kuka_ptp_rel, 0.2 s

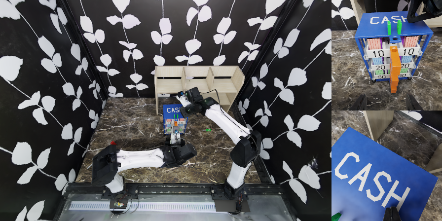R joints 32 106 103 -50 -3 -4, 412 -51 221, 49 34 -80, 57 -82 0, 2. L joints -73 91 64 -26 -62 -48, 250 6 191, 92 0 -39, -1 -100 -2, 49. Camera -134 55 883, 64 0 -77, 1 -100 1

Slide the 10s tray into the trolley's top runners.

R: PTP_REL {A1 0.32, A2 -1.07, A3 -1.24, A4 0.17, A5 0.18, A6 0.27}
R: GRIP(3.0)
L: PTP_REL {A1 2.10, A2 -9.84, A3 -8.47, A4 5.70, A5 5.61, A6 9.17}
L: GRIP(57.9)
